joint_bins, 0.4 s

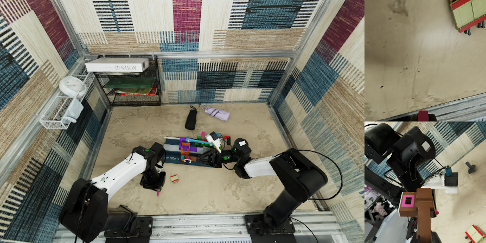R joints 29 97 30 68 -66 46, 229 -3 182, -9 100 1, 70 7 -71, 12. L joints -29 77 47 -66 14 -20, 140 181 73, -21 -17 -96, -11 -97 20, 8. Camera -109 69 863, 63 0 -78, -2 -100 -1

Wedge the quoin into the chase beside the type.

128 128 128 128 128 128 17 138 114 156 118 158 162 3
